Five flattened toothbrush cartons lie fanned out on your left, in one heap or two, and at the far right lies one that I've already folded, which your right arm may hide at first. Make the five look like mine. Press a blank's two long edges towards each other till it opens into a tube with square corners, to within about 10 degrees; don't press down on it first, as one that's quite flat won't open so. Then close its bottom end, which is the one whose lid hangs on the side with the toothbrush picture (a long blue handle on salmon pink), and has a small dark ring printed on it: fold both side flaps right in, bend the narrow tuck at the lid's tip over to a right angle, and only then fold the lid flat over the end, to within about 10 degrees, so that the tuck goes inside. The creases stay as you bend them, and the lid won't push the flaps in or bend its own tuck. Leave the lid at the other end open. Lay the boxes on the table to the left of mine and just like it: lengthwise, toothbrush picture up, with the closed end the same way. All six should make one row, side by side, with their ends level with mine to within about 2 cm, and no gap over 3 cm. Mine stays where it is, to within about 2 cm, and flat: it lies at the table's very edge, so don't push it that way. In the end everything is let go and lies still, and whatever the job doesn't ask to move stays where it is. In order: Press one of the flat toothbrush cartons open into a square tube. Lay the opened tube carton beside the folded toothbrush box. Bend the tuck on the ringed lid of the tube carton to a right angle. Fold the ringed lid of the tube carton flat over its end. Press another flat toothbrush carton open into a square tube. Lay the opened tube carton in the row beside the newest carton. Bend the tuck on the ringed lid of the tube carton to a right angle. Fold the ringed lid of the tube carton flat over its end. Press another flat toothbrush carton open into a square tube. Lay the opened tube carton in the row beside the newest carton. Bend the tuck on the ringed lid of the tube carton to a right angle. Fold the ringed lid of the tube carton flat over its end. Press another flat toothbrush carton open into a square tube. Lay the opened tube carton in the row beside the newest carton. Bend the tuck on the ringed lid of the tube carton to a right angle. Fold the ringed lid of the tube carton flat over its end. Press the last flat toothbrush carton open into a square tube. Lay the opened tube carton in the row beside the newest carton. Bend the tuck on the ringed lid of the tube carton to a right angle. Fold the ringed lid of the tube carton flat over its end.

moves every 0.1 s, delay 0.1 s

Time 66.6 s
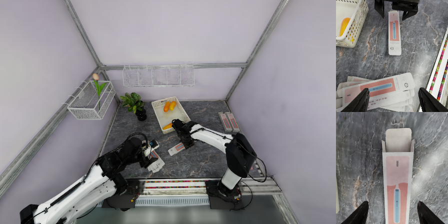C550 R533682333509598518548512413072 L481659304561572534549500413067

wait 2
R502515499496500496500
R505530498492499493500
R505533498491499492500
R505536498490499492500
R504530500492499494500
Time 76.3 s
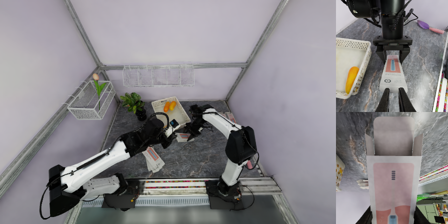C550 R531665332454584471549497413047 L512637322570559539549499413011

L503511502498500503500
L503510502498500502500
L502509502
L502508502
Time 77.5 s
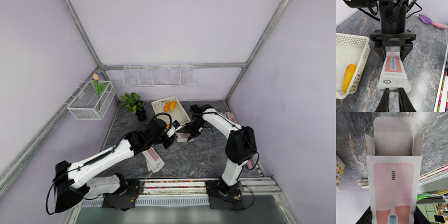C550 R531665332453583471549497413047 L513640323568562538549499413011

hold
hold
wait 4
L494492497502499498509
L488485495503499496509
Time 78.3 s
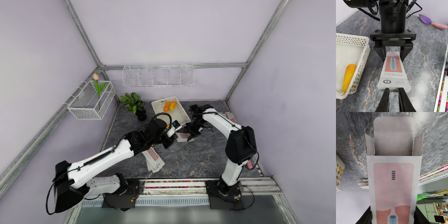C550 R531665332453584471549497413047 L513640323569562538549499413014

L498476500504499495506
L511471505504500494500
L520484511501500498500
L522497513499500501500
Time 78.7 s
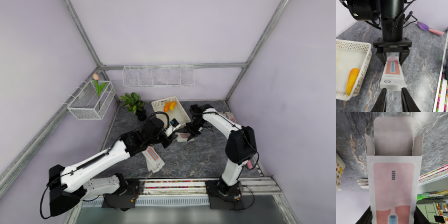C550 R531665332453584471549497413048 L515632324572557541549500413018

L521513512497500504500
L520520510496501505500
L514514506497501504500
L508507503
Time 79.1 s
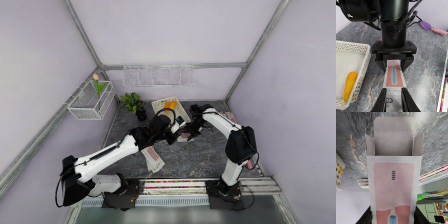C550 R531665332454584471549497413048 L520638327569562538549499413018

L498506497499500501500
L492509494499500502500
L490510493
L489511493499499502500
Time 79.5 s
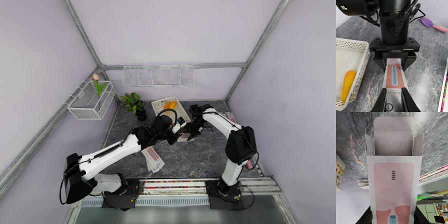C550 R531665332454584471549497413048 L519641326568564537549499413019

L490509494499499502500
L490509495
L491509496
L492507497499499502500
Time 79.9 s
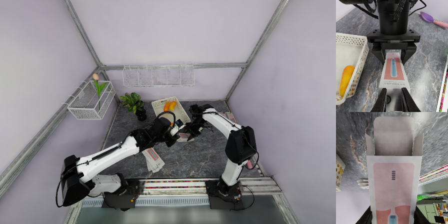C550 R531665332454584471549497413048 L516644324567565536549498413019

L496506500
L499506501499499502500
L501508501
L501508501
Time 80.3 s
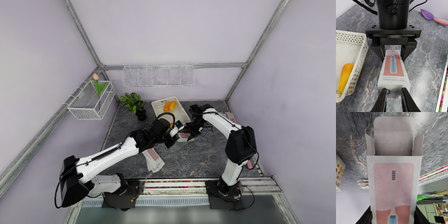C550 R531665332454584471549497413048 L516644324566566536549498413019

L500508502
L500508502
L500508502
L500507502
